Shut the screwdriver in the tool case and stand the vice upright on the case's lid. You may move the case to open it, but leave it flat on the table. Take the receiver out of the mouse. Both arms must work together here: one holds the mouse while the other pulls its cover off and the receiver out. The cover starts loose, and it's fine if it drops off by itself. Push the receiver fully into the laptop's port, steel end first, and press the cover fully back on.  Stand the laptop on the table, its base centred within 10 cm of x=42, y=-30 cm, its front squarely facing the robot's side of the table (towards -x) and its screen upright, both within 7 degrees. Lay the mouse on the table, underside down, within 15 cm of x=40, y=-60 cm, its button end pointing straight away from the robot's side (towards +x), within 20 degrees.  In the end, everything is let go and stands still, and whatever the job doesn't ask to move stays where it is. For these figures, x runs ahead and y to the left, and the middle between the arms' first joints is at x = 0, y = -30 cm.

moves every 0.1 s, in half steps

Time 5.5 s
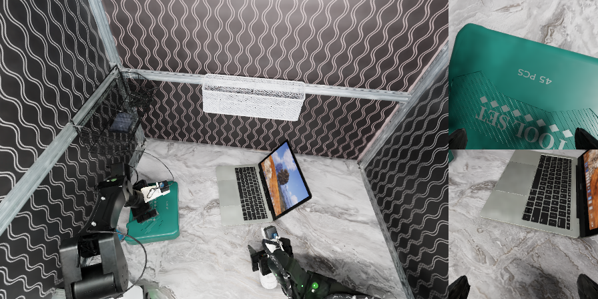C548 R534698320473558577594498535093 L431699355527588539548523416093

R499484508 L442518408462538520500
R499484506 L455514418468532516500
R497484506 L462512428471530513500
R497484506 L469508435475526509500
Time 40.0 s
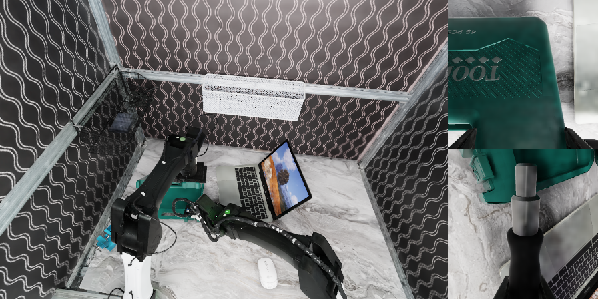C548 R495705346497585553526449582022 L469681367493597523600506506074

R407474550532454495490
R403476551534450496490
R411476546534448496490
R414472544534446496490
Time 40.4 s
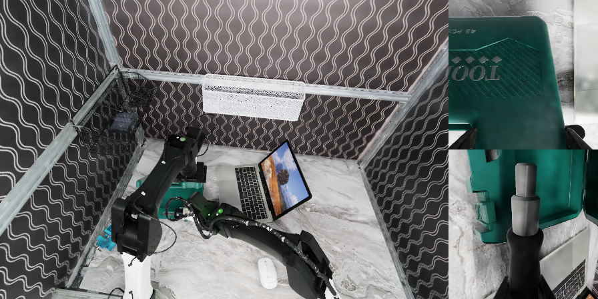C548 R485706352489579560503440580022 L469682367493597523600506506074

R416472543532448500490
R418474545530452503490
R424494557527462505490
R427508566523472508490
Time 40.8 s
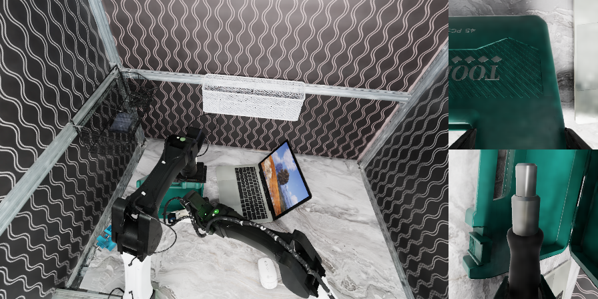C548 R475708356478575563483434573022 L469682367493597522600506506074

R442506557517482508490
R454508557513490509490
R461502551511494511490
R459498549511496513490
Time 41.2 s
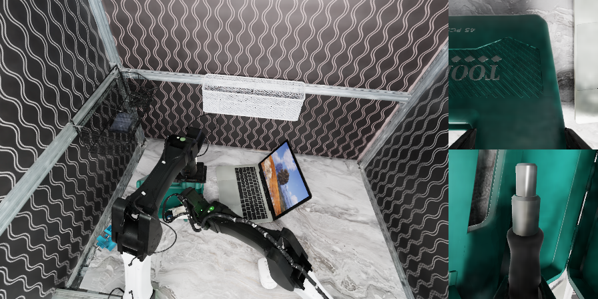C548 R470714364475573564480431570022 L469682367493597522600506506074

R470500536509496509490
R473502531507498507490
R477504529505498508490
R481506526505498506490
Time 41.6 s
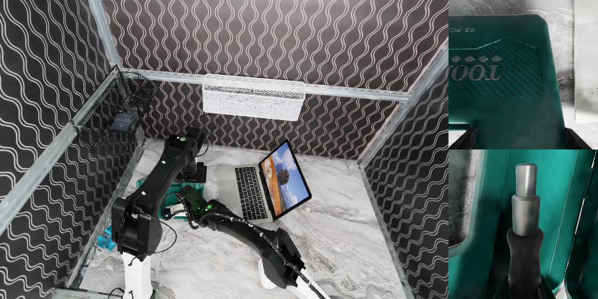C548 R467716367473571565480430569022 L469682367493597522600506506074

R485506524505498506490
R488502523505500506490
R487500526505500506490
R485498526505500506490
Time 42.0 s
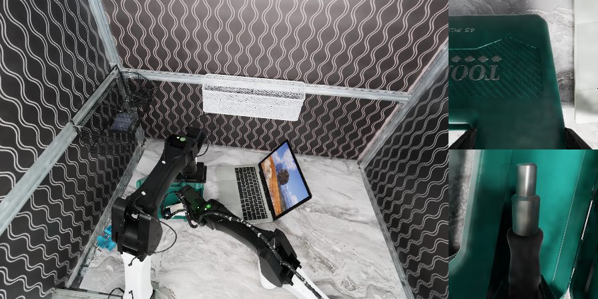C548 R466718369473572564480430569022 L469682367493597522600506506074

R484494522505500506490
R490492515505500506490
R493492509505498506490
R493490509505498506490
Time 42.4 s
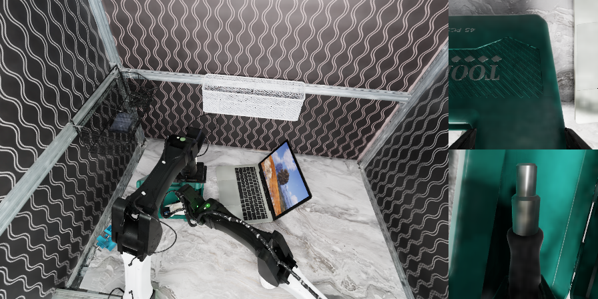C548 R466719371473571565481430569022 L469682367493597522600506506074

R491488509505498506490
R492486505504498504490
R493484507505500506490
R493484507505500506490
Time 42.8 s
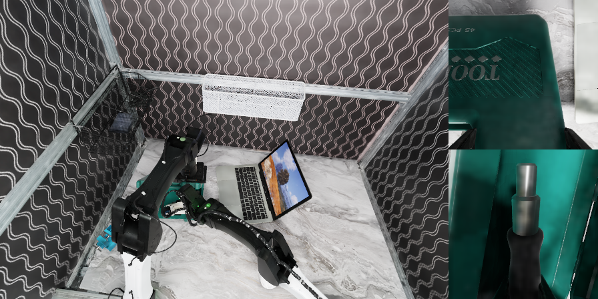C548 R466720371473571565480430569022 L469682367493597522600506506074

R493486507505500506490
R492486505505500506490
R494486505
R496490504
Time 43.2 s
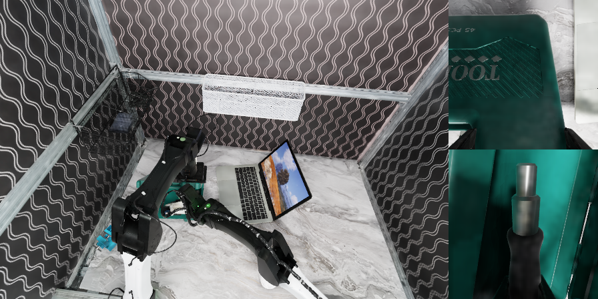C548 R465719372472570566481429568022 L469682367493597522600506506074

R498490502
R498486502
R498488502
R500490500
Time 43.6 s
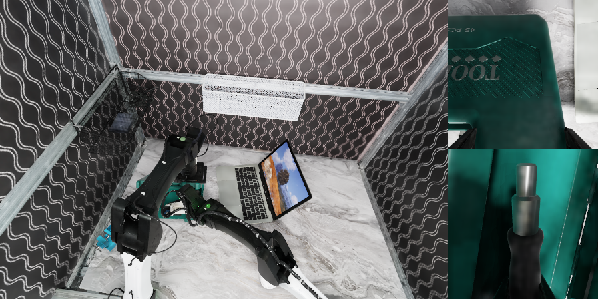C548 R465719372472570566481429567022 L469682367493597522600506505074

R500490500
R500490500
R502490502
R500492500
R500492500
R500492500
R500492500
R500494500
hold
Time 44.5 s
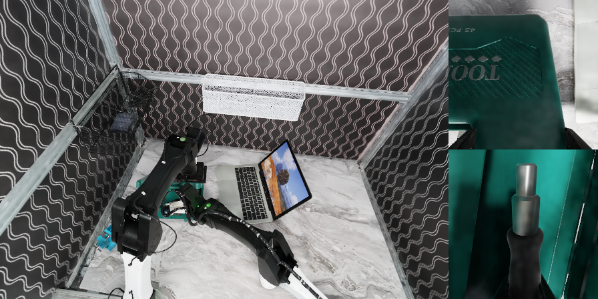C548 R465718372471569566482428567022 L469682367493597522600506505074

hold
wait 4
R502500498498500498505
hold
R504496496498500500514
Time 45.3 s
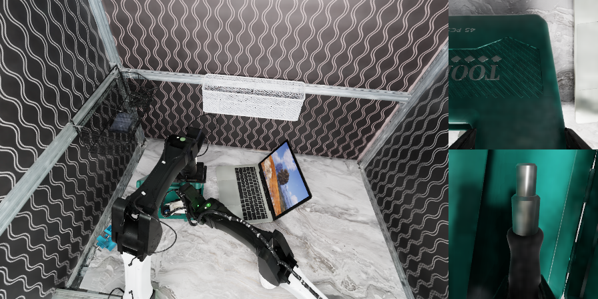C548 R465718372472570566481429567024 L469682367493597522600506505074

R502494496500500500509
R507490489500500500510
R510486485
R519482472
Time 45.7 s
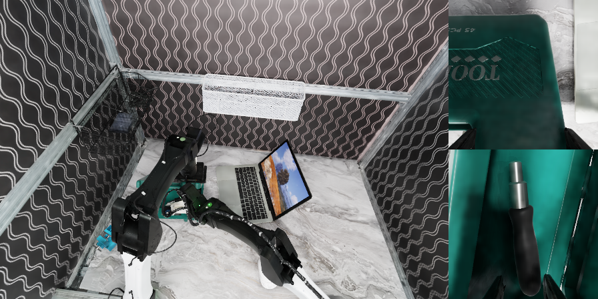C548 R467716370472570565481429568035 L469682367493597522600506505074

R520474464
R528460445
R531448430
R532448424501502506500
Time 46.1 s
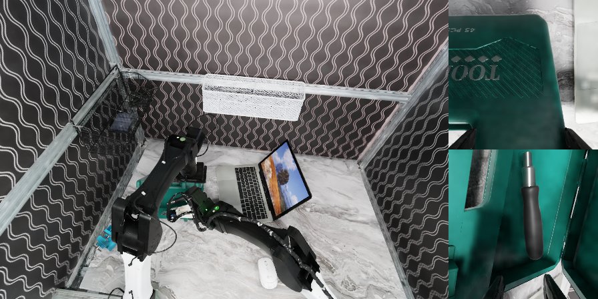C548 R474709361472571564480430569035 L469682367493597522600506505074

R530450428499506508500
R528468443499508506500
R538494447489516507508
R549514448479522508508
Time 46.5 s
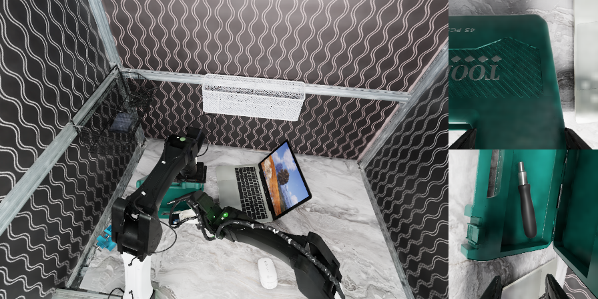C548 R479699352470570565487430570040 L469682367493597522600506505074

R558528445469530509511
R562532445463534510507
R564534443461536512510
R566540440459538511507
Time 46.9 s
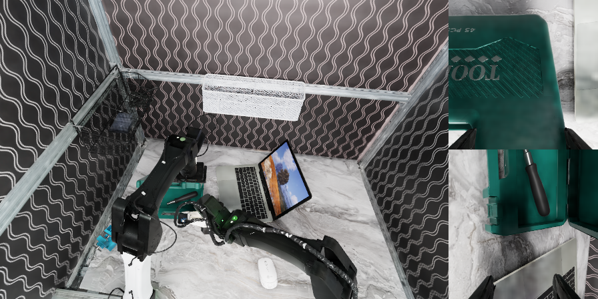C548 R487698345474576560504439579053 L469682367493597522600506505074

R568544438457540509511
R568544440457540509507
R570544440456542507510
R572544438456542507507
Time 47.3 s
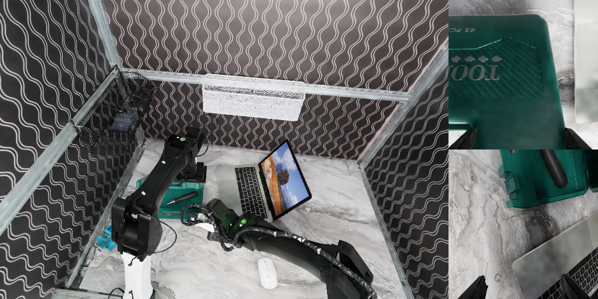C548 R496699337478584551524454586066 L469682367493597522600506505074

R572542440456544505510
R574542440458546505507
R574542442458548503509
R576542439458548501506
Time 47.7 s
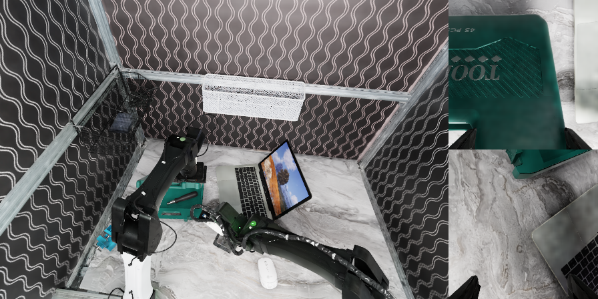C548 R504700329482590541545471584077 L469682367493597522600506505074

R574540440460548498500
R576540439460548498500
R576540437459548496500
R578540437459548496500
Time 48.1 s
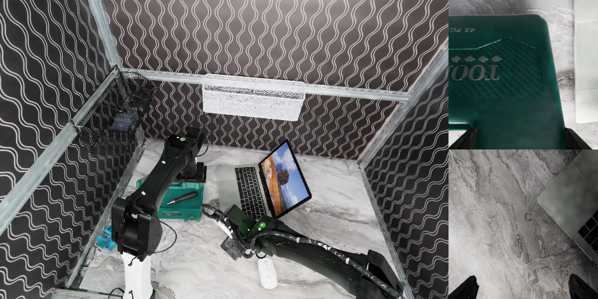C548 R513701322487594530564485575079 L469682367493597522600506505074

R576538437461550494500
R576538437461550492500
R573536436463550492500
R575536435463550490500
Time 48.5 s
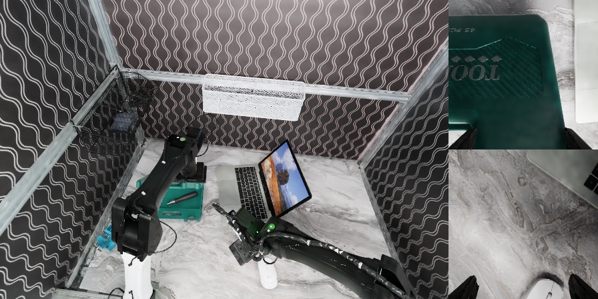C548 R521702315490598519581497559079 L469682367493597522600506505074

R577536435462552488500
R578534437464552488500
R576534437466550486500
R572532440468546485500
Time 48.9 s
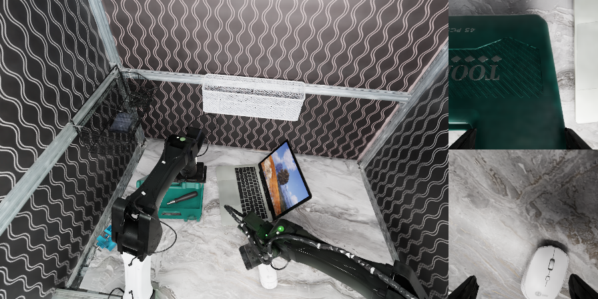C548 R530703308494599509592502538079 L469682367493597522600506505074

R559528447472538485500
R553528454474532485500
R548526459476526485500
R546526461478522484500
